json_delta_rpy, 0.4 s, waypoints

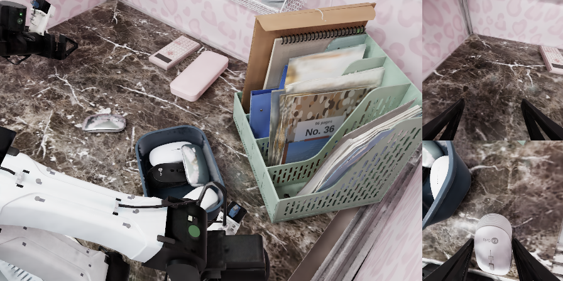R 156 -398 52, 34 15 -93, 7 -99 -13, 59. L 389 354 76, 86 17 -48, 23 -97 7, 89. Camera -39 -567 691, 51 41 -75, 64 -77 1

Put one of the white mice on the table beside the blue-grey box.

{"right": {"position": {"x": 13.1, "y": -7.7, "z": -11.7}, "rotation": {"roll": -1.0, "pitch": -4.4, "yaw": -1.1}, "grip": 0.52}, "left": {"position": {"x": 0.1, "y": 0.2, "z": 0.3}, "rotation": {"roll": 0.0, "pitch": -0.1, "yaw": 0.0}}}
